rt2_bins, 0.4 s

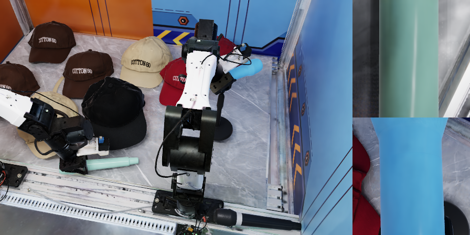R 309 -354 228, 52 -35 -78, -75 -62 -22, 39. L 68 32 23, 11 -24 -97, -93 -37 -1, 35. Camera -423 -351 881, 65 12 -75, 19 -98 0

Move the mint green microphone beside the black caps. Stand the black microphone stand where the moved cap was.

0 100 139 127 131 128 180 204 128 128 130 128 127 128 96
